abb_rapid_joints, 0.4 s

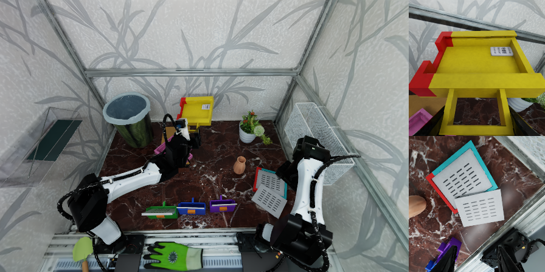R joints -26 74 76 -86 0 27, 191 -400 215, 10 -5 -99, -80 -59 -5, 45. L joints -48 96 67 23 -35 -16, 408 -5 306, 97 -23 -9, -20 -96 22, 64. Camera -116 -58 893, 64 -1 -77, -1 -100 0
T_ROB_R: MoveAbsJ [-26.3,73.6,76.1,-86.1,0.3,27.1], vmax, fine, tool0;
T_ROB_R: g_MoveTo 45.2;
T_ROB_L: MoveAbsJ [-47.5,95.8,67.2,22.9,-34.8,-15.7], vmax, fine, tool0;
T_ROB_L: g_MoveTo 64.0;

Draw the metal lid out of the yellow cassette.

T_ROB_R: MoveAbsJ [-27.0,73.5,77.9,-80.9,0.7,28.6], vmax, fine, tool0;
T_ROB_R: g_MoveTo 44.0;
T_ROB_L: MoveAbsJ [-46.8,94.7,68.3,22.9,-36.3,-16.0], vmax, fine, tool0;
T_ROB_L: g_MoveTo 49.6;
